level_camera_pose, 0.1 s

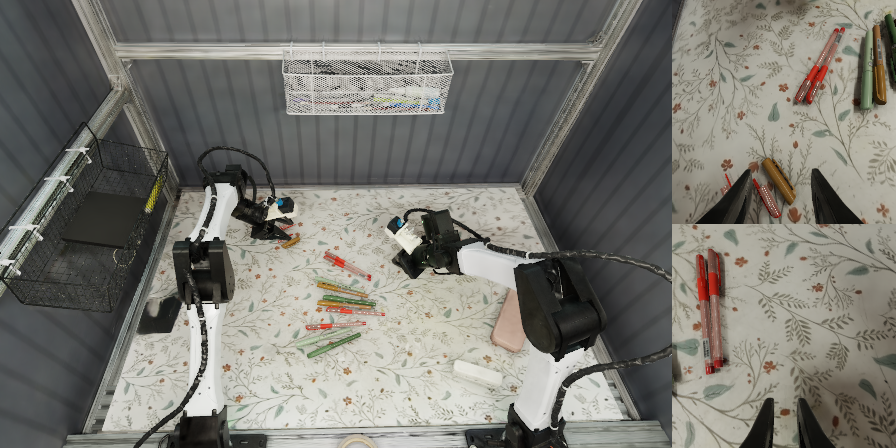R 162 825 570, -47 76 45, 69 0 72, 19. L -137 787 642, 74 67 6, -7 17 -98, 46. Camera 877, -1 77 64, 100 1 0
R540706393453576545569500572019 L466697411574567506493517402046

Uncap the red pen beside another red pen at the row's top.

R530705392449575542563499578019 L466696410574567505492516402046
